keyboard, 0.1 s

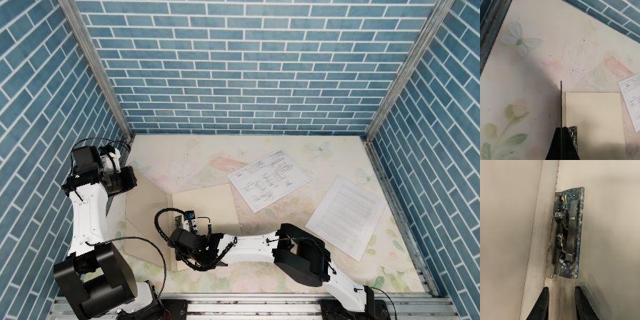R -185 875 339, -49 74 46, 87 38 33, 24. L -339 693 478, 15 76 63, 91 -35 21, 3. Camera 896, 1 78 63, 100 -1 0

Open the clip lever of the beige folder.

R> f3 s1 i1 x1 L> x3
